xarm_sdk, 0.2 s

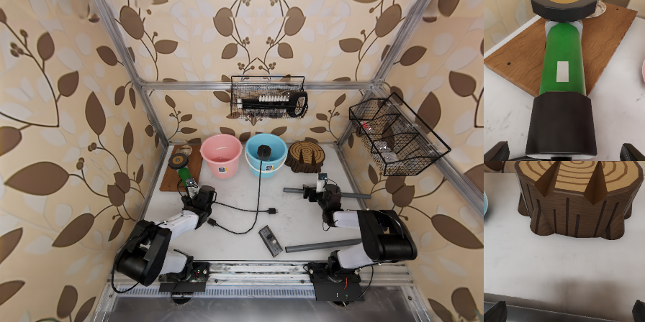R 371 -298 74, 89 2 -46, 3 -100 1, 93. L 326 302 94, 74 45 -50, 52 -86 0, 84. Camera -126 64 888, 63 1 -77, 0 -100 -1
right.set_servo_cartesian([371.3, -298.3, 73.6, 178.7, -62.9, 2.6])
right.set_gripper_position(850)
left.set_servo_cartesian([325.7, 302.0, 93.8, -179.9, -60.1, 30.9])
left.set_gripper_position(768)

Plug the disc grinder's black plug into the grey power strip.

right.set_servo_cartesian([371.4, -298.3, 73.8, 178.7, -62.9, 2.6])
left.set_servo_cartesian([294.9, 280.1, 134.0, -177.8, -58.9, 27.9])
left.set_gripper_position(771)
